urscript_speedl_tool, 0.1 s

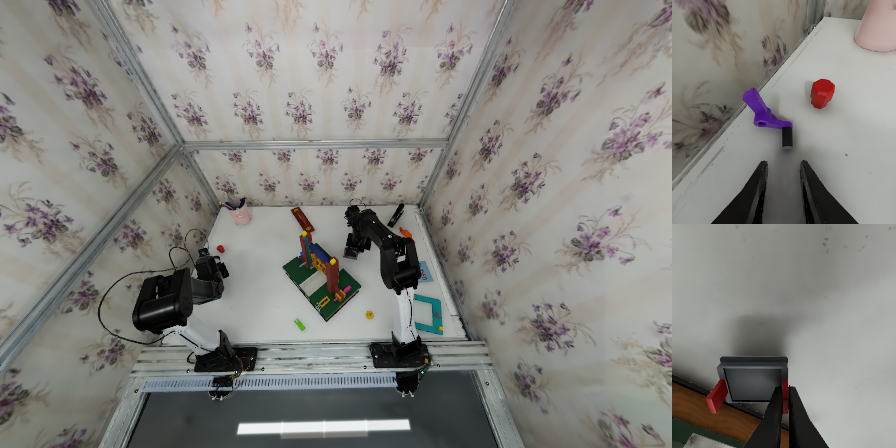R 100 820 534, 3 100 7, 98 -1 -22, 4. L -544 849 466, -49 55 68, 84 10 53, 28. Camera 883, 0 76 65, 100 0 0

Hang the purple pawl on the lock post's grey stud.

speedl(in_tool([0.007, -0.028, -0.012, 0.04, 0.00, -0.68]), a=5) # right
rq_move(255) # right
speedl(in_tool([-0.005, 0.003, 0.075, 0.00, 0.00, 0.00]), a=5) # left
rq_move(171) # left
